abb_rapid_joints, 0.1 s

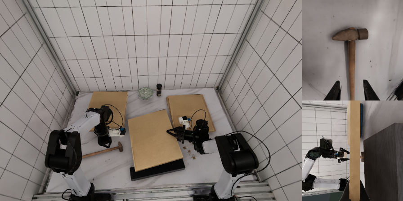R joints 11 103 33 50 -63 70, 329 -92 124, 26 95 -16, 0 -17 -99, 10. L joints -7 102 71 -67 4 65, 276 257 76, -15 -5 -99, -94 -29 15, 34. Camera -113 1 919, 65 1 -76, 2 -100 0
T_ROB_R: MoveAbsJ [10.7,103.3,33.2,50.4,-62.7,70.1], vmax, fine, tool0;
T_ROB_R: g_MoveTo 10.4;
T_ROB_L: MoveAbsJ [-7.3,101.7,70.8,-67.3,3.5,65.3], vmax, fine, tool0;
T_ROB_L: g_MoveTo 34.4;

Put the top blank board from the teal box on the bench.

T_ROB_R: MoveAbsJ [11.2,106.0,33.0,53.4,-61.7,70.3], vmax, fine, tool0;
T_ROB_R: g_MoveTo 0.0;
T_ROB_L: g_MoveTo 34.0;
